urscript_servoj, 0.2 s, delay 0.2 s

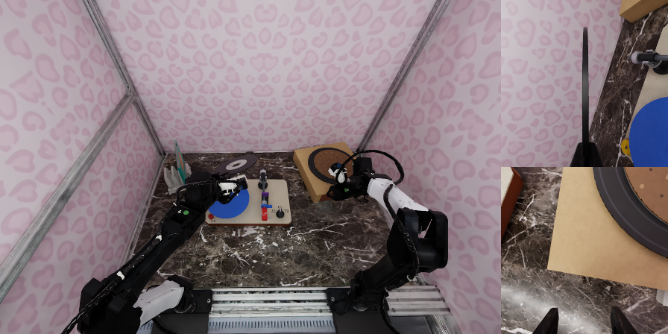R joints -7 94 67 -39 -18 -22, 382 -296 116, 40 27 -88, 36 -93 -12, 42. L joints -24 64 49 -4 -2 64, 355 148 287, 87 -37 -33, -45 -30 -84, 4. Camera -115 61 888, 65 0 -76, -1 -100 -1
servoj([-0.1164, 1.6485, 1.1638, -0.6854, -0.3089, -0.3872]) # right
rq_move(140) # right
servoj([-0.4259, 1.1134, 0.8592, -0.0698, -0.0324, 1.1109]) # left
rq_move(245) # left

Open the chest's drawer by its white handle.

servoj([-0.2443, 1.6356, 1.0533, -0.4953, -0.2874, -0.4425]) # right
rq_move(142) # right
servoj([-0.3427, 1.1579, 0.9441, -0.1878, -0.0233, 0.9493]) # left
rq_move(255) # left
